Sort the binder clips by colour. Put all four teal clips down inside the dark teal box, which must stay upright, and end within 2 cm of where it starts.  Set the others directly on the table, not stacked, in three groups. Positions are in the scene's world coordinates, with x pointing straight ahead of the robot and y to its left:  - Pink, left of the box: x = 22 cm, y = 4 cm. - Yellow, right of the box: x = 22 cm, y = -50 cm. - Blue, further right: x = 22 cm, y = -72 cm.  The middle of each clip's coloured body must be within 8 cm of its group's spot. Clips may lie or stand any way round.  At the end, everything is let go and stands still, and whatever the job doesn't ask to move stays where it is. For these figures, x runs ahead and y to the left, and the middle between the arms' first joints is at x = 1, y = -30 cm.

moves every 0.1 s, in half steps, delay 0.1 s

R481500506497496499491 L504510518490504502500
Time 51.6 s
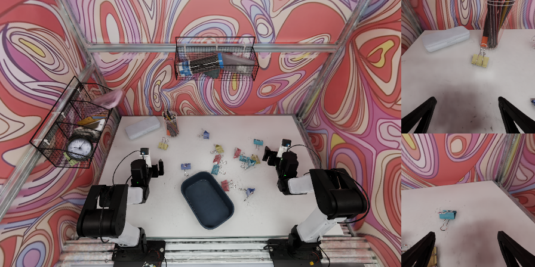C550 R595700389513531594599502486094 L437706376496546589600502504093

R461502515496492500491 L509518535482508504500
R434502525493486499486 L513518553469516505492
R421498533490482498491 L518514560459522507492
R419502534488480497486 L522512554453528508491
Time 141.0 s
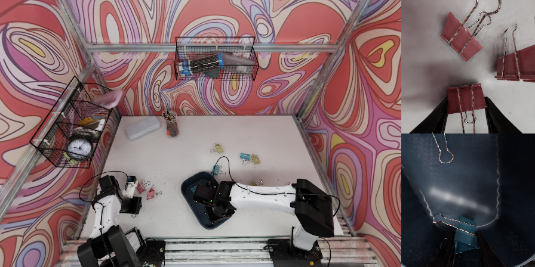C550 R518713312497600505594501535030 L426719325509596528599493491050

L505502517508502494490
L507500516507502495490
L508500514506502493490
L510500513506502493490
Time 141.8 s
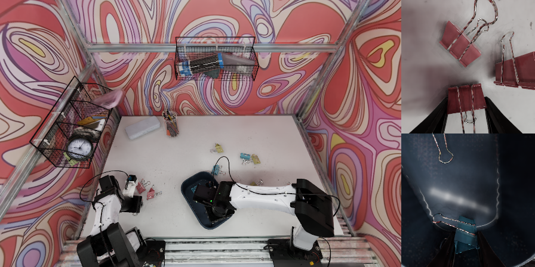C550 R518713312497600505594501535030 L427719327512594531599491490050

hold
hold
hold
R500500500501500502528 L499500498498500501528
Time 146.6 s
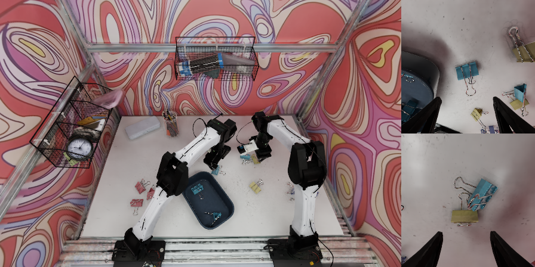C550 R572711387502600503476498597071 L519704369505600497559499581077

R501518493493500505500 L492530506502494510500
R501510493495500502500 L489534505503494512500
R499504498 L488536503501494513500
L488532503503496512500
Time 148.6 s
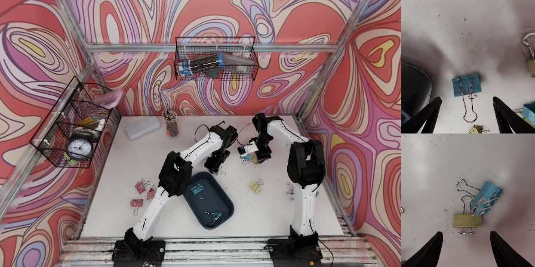C550 R572713386500600499476501597071 L518712370500600499556501583077

hold
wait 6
R501512502 L504512498501500497500
R501524502 L504522498502502495500
R501530502502500499500 L505528498
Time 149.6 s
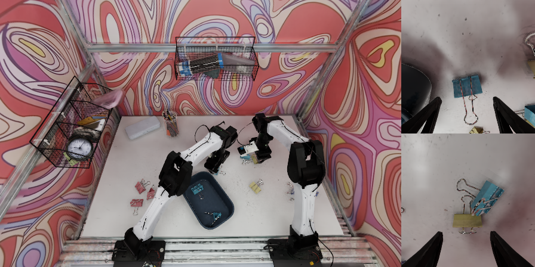C550 R572713386500600499476501597071 L518714370499600498556502583077

R502538499 L508516503506502493500
R504540494 L515500509507500490500
R502538495 L515498509507500490500
R502538495 L512496508505500491500
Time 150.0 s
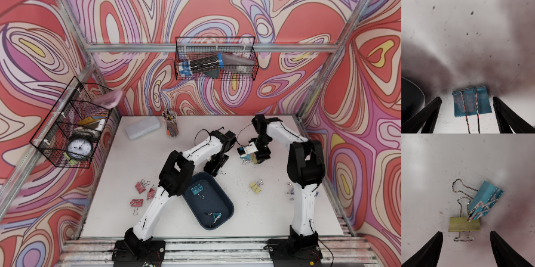C550 R572716387500600501476499597071 L517720369498600498556503583077

R503538492 L511500504506502493500
R503538492 L510502502504502494500
R502532490 L508500503504500494500
R503526492 L510494502504500494500
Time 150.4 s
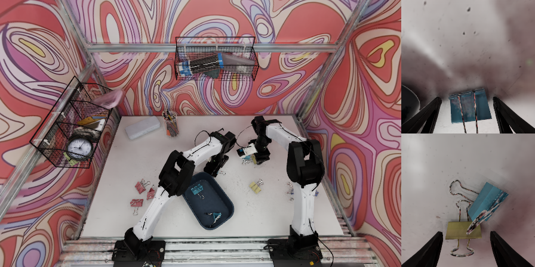C550 R572719387500600501476499597071 L517721369499600498556502583077

R502522490 L510494502504502494500
R502520490 L508494503504502494500
R504520489 L508494503502502495500
R503520488 L508494503502500495500
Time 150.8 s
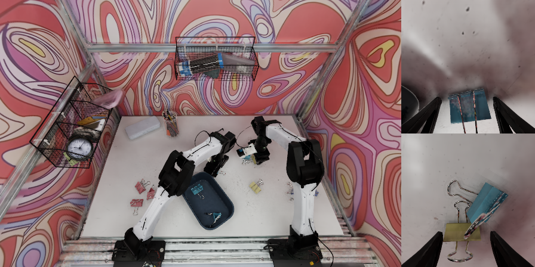C550 R572719387500600502476498597071 L518722370500600499556501583077

R502518490 L507494501
R502510495 L506494499
L504494500
L504494500
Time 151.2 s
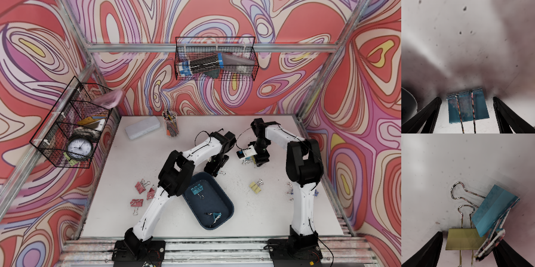C550 R572722386501600500476500597071 L518721370500600500556500583077

L503494501
L503494501
L503494501
L502494499
L500494500
L500496500
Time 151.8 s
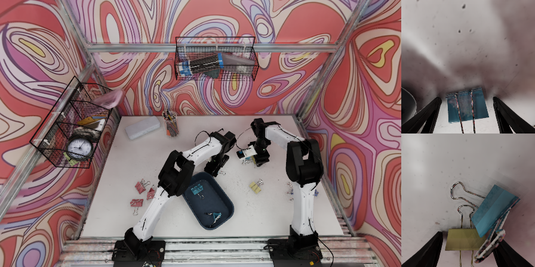C550 R572722386501600500476500597071 L518721370501600500556499583077

hold
hold
hold
hold
R500500500500500500462 L499500498500500500460
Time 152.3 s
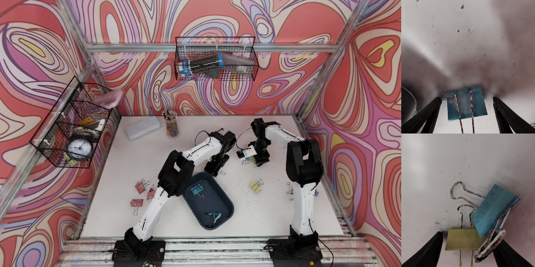C550 R572722386501600500476500597071 L519721370502600500556499583077

R500500500500500500462 L499500498500500500460
R500500500500500500481 L499502498500500500476
R500500500500500500485 L500502500500500500481
R500500500500500500485 L500502500500500500481
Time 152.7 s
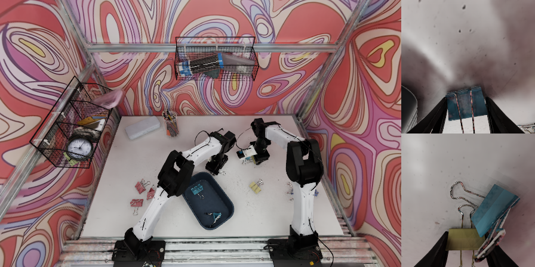C550 R572722386501600500476500597049 L518721370501600500556499583054

R500502500500500500485 L500502500500500500481
R499484498 L500488500
R499468498 L500474500
R498440490 L499448498
R497412484 L498424496
R491388469 L495400485
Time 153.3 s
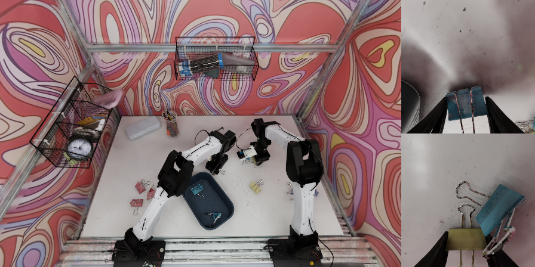C550 R573720384501600496476504597049 L519717370502600500556498583054

R486372454510500502490 L487388471
R489400461507500501490 L484408463
R489440470 L483436466495500504490
R490480483 L483464471494498507490
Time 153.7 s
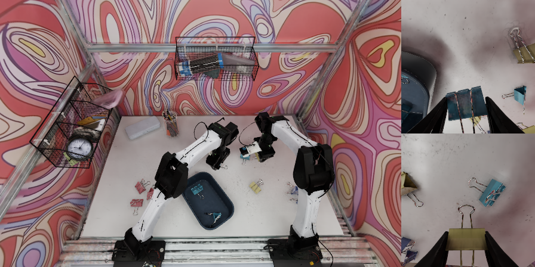C550 R572705380500600501476499597049 L519702368504600503557496582054

R491494491 L486480478494498507490
R491494495 L488482483
R491494495 L492478486
R492494497 L492474488
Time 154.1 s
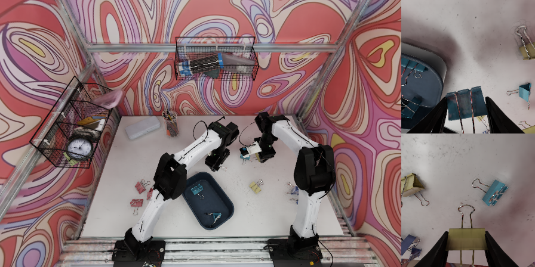C550 R572704379501600499476501597049 L517699364502600500557499582054

R494494501 L492474488
R496494502 L491480489
R499494503 L492488492
R500494504 L493494494
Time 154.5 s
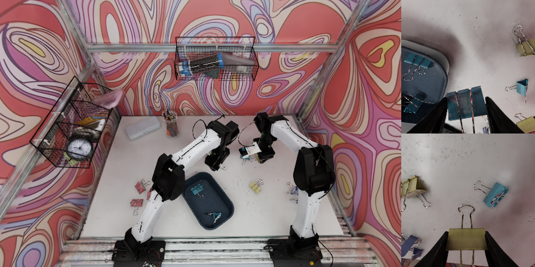C550 R571704378501600499477501597049 L517696363502600501557498582054

R500494504 L494496496
R500494504 L495496498
R500494504 L495496498
R500496504 L497496499
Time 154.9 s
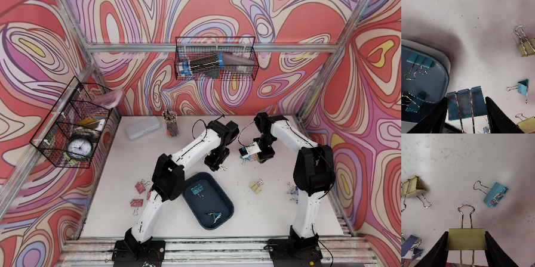C550 R571704378501600499477501597049 L516696362501600500557499582054

R499496503
hold
hold
L498504501
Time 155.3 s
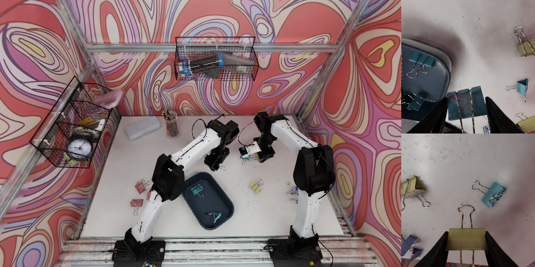C550 R571704379501600500477500597049 L516695362502600500557499582054

L498504501
L499504503
L498504501
R500502480 L495500485
R498502461 L492494466500504500490
R498506435 L486488443500506500490
R496504423 L488476433503508497490
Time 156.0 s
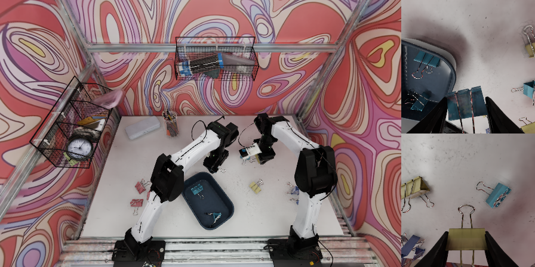C550 R571704375501600499476501597049 L515696359499600497557503582054

R496506421 L488476429505510496490
R496506423 L489484431505510496490
R495508425 L489496431505510496490
R495508425 L489506431503510497490
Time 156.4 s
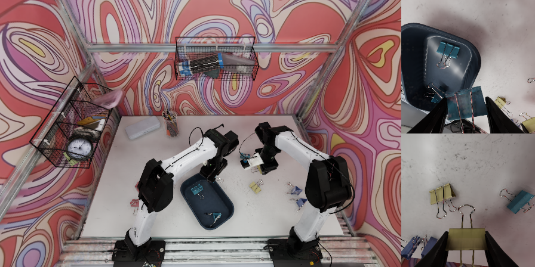C550 R571703359501600499475502597049 L511692344499600497563503578054

R497508425 L488516433503510497490
R498508422 L489522437503510497490
R497510420 L493540444503510497490
R497512420 L496552451505510496490
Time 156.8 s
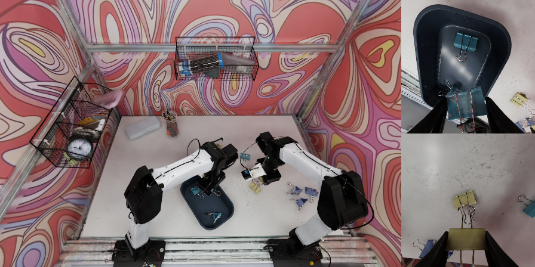C550 R570703346501600500475500597049 L508695331498600496568504573054

R497516420 L499568468505510496490
R499522419 L504574479505508496490
R501534423 L508578494507506495490
R501546428498506501490 L512578501506506493490
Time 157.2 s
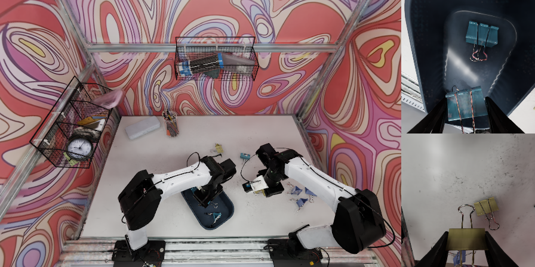C550 R569704332500600500474500597049 L506707325497600495571506570054

R500540456500506500490 L512554508506504493490
R499546474500506500490 L513548510505504496490
R498550490503506501490 L510546509
R500558489 L503552503
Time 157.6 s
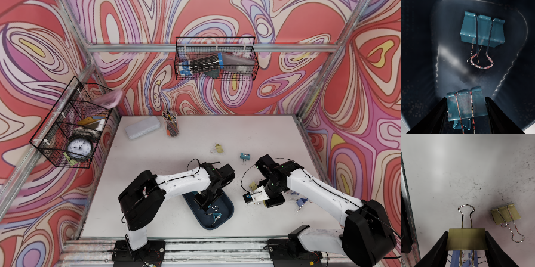C550 R570710326501600499475501597049 L507712325501600498572501570054

R498544495 L498544501
R496538500 L498538501
R497536503 L498532501
R499538498 L496534500
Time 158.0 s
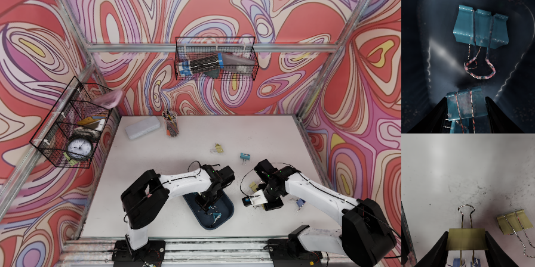C550 R569714325500600501476499597049 L508715326501600498572500570054

R501538497 L495534498
R501534497 L495532498
R502534495 L493528499
R502534495 L492524497
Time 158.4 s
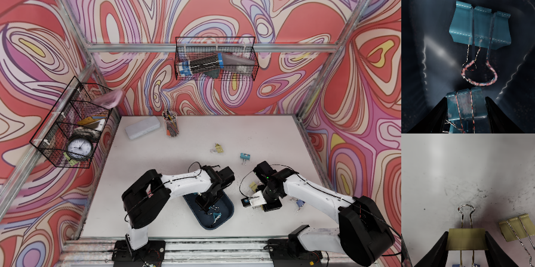C550 R569717326500600501476499597049 L508717326501600499572500570054

R504534494 L492524497
R504530494 L492524497
R504524494 L492522497
R504520494 L492520497
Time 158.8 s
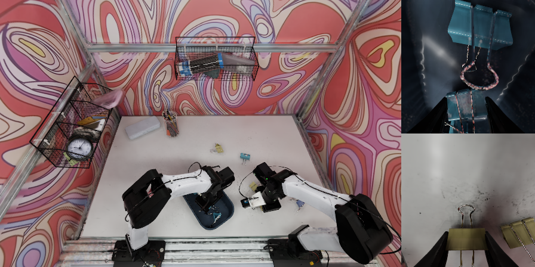C550 R569719326500600502476498597049 L508718326500600498572501569054

R503518492 L495510498
R505518491
R505516491
R502508495
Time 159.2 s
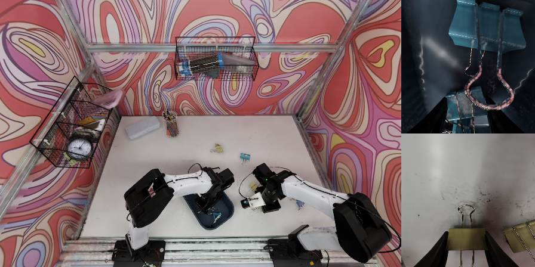C550 R569721325500600500476500597049 L507720325499600498573502569054

hold
hold
hold
hold
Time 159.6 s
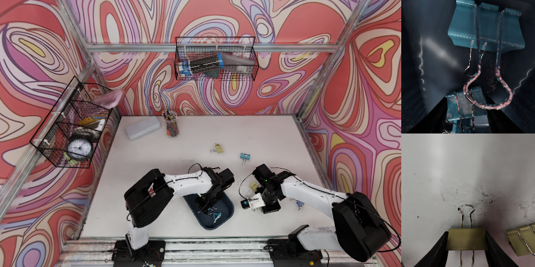C550 R569721325500600501477499597049 L507720325499600498573502569054

hold
R502500499498500501528 L500500500500498500516
R502500499498500501528 L500500500500498500516
R502500499498500501520 L500500500500498500513
hold
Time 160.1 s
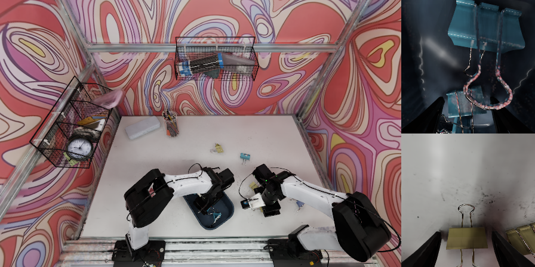C550 R569721325500600501477499597076 L507720325499600498573502569068

R499480498 L500482500
R499460498 L500464500
R494426507501502502500 L497434497
R487396521503504503500 L495406498
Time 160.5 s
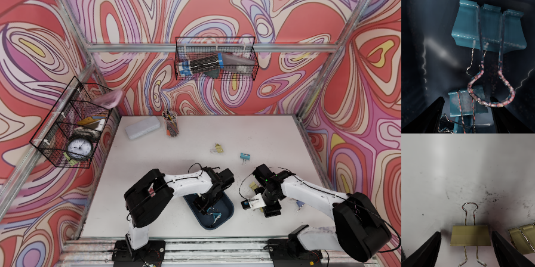C550 R569718324501600499477501597076 L507718325498600497573504569069

R477392541505510507495 L480388489
R471402548502516505495 L461382482501496497500
R468426551499522507490 L441404471
R464444553497524508493 L433426466499494503500
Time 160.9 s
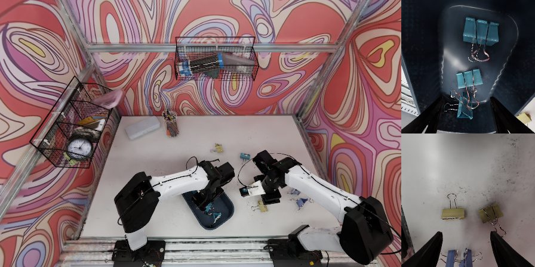C550 R564702334498600505482495598068 L504703323501600499573500569069

R463458556498526510491 L435448467499494503500
R458462563500526511494 L437464471497494503500
R456464568501528513490 L449472479497494503500
R454466573504528514493 L461476487
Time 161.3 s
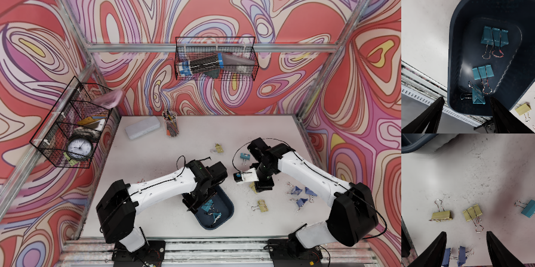C550 R558697344495600505493495600056 L497697319500600499572501569069

R453470576505530515490 L474482492
R453474578505532515494 L482486495
R452476580504532518500 L486488498
R451478583504532518500 L488490499
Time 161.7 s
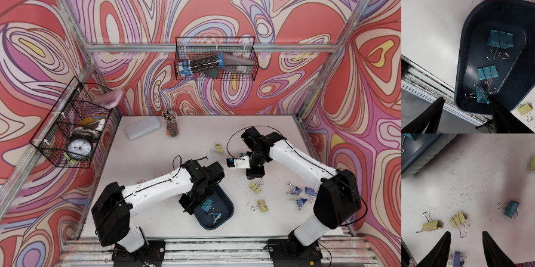C550 R551695356491599507506493600047 L495696318499600498572502570069

R450480584504532520500 L488490499
R450482584504532520500 L488490499
R448484584504532520500 L491490500
R447486587504532520500 L495494498
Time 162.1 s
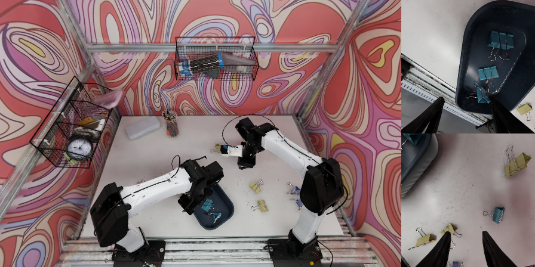C550 R544694368486599510521493598047 L494695318499600498571502570069

R447488587504530520500 L497498499
R449490586504530520500
R450494585504528520500
R450496585502528519500
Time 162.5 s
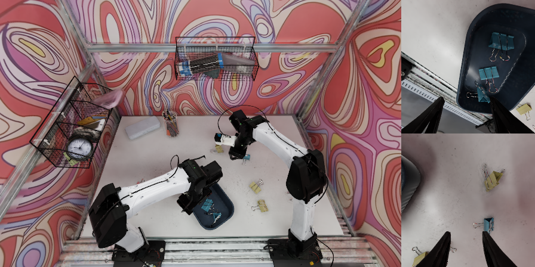C550 R537694379482598513532494595047 L493694318499600498571502571069

R450502585502526519500
R451508583501524517500
R467506554499518513500
R472510545501516513500
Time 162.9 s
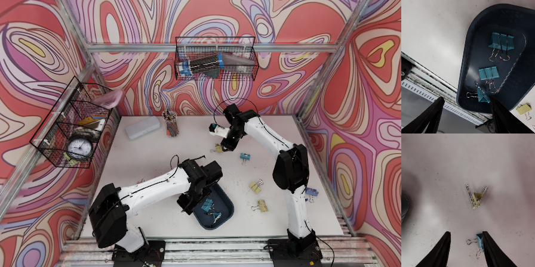C550 R529697392477596516544496590047 L493694318499600498571502571069

R474512540500514511500
R471512548503512512500
R476508539502510510500
R481512526501506508500
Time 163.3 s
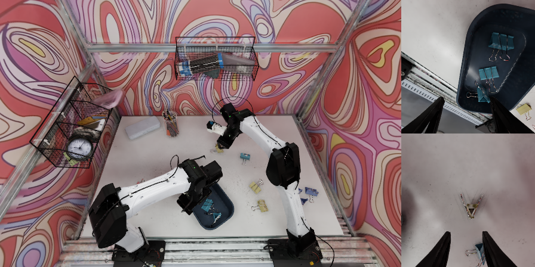C550 R526701397476596516548498587047 L493694318499600498571502571069

R484508523503504507500
R482508523506504508500
R481508526506504508500
R481508526506504508500
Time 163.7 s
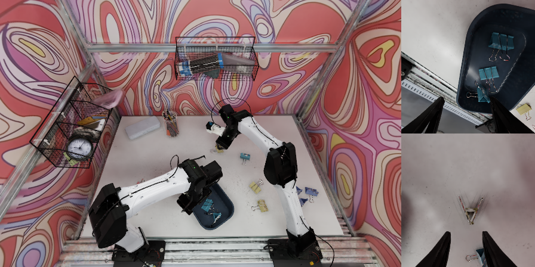C550 R526703398476596516550498587047 L493694318499600498571502571069

R483512525506502508500
R482512523506502508500
R482508523506502508500
R485506520505502507500
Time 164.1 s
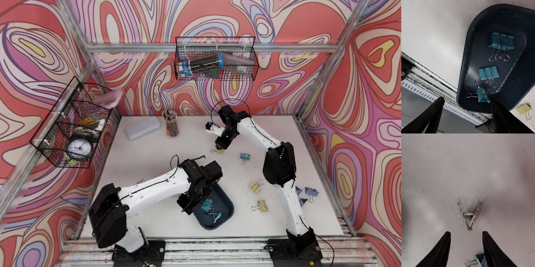C550 R525705399475595517551498586047 L493694318499600498571502571069

R488508516502502505500
R489502516504502505500
R488498516505500507500
R488494516505500507500
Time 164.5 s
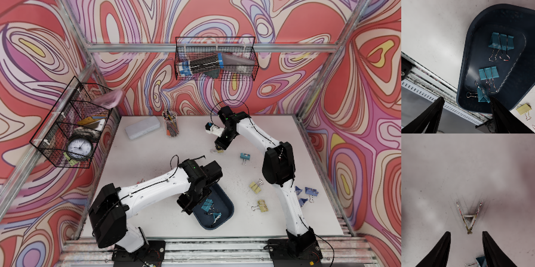C550 R525707399475596516551499586047 L493694318499600498571502571069

R488494516505500507500
R489494516505500507500
R492494512504500505500
R497496508
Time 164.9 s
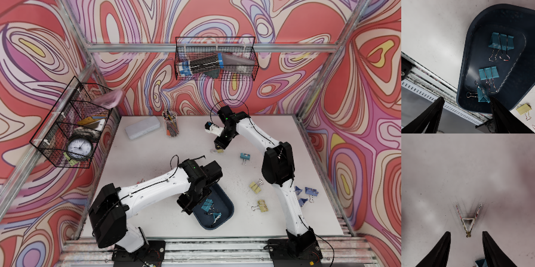C550 R523707400473595517551499586047 L493694318499600498571502571069

R497496503
hold
hold
hold
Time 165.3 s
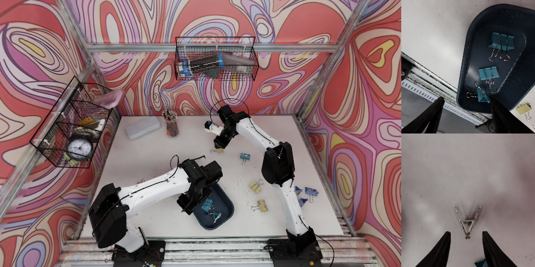C550 R523706401472594518551498586047 L493694318499600498571502571069

R497514503
R495526504
R494530507
R493530505
R495528502
R496526500
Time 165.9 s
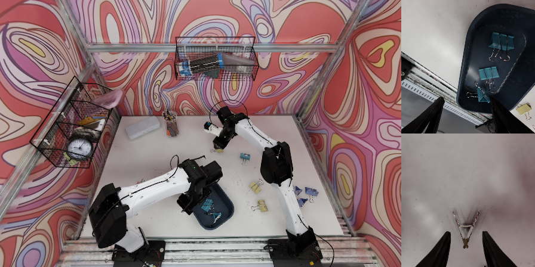C550 R522710402472594518551498586047 L493694318499600498571502571069

R496526500
R497522497
R496526495
R497528493
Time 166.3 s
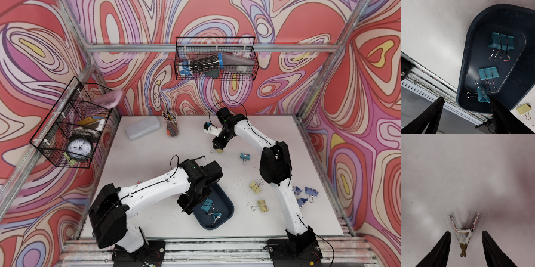C550 R522712404472594519551498586047 L493694318499600498571502571069

R497524493
R497518493
R498516490
R499518487
